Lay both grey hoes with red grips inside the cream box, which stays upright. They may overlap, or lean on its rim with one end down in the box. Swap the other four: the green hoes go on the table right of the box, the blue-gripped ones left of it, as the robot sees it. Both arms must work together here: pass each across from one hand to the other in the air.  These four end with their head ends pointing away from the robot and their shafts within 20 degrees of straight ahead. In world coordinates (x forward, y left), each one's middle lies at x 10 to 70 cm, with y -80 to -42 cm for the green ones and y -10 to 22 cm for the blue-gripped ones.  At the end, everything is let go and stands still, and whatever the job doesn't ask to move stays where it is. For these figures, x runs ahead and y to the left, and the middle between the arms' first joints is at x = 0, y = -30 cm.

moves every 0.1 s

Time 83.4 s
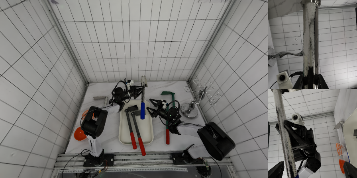C550 R522672357421497562485598486091 L510650382593485534488401487021

R532532498489474486500 L450516501505498523490
R524517506495471484500 L457525499503499528490
R519507513500470483500 L462532498500499530490
R511501515503477486500 L464533499500499532490
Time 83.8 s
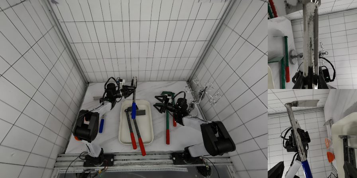C550 R534672365412508546502599486091 L496659386592509539515402487021

R509501514504485489500 L464529500501498533490
R504498507505491494500 L459529501502497537490
R503492508507495496500 L455532503502496541490
R502494506504498498500 L449533507502494545490
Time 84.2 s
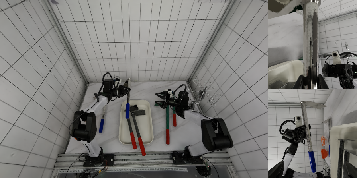C550 R535669369409510539509600496091 L486667389583535543544411487021

R502498504 L445537511501493548490
R501503502 L442544514499491550490
R501504501 L439550515497490551490
R501504501497500500500 L435551514495489551490
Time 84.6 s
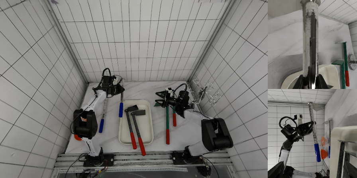C550 R535668370408509539509600500091 L470677397551569552584446490021

R501504502497500500500 L433545516496489552490
R501504502497500500500 L432541518498489552490
R501504502 L432539518499489552490
R501502501 L439543518499489548490
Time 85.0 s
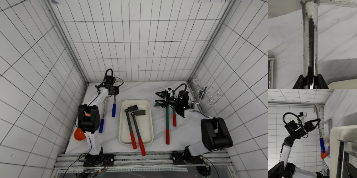C550 R536669370408510539510600498091 L454689403513584553599485498021

L445546518500489544490
L465546515501493529490
L481543510502496517490
L489533502501497508490
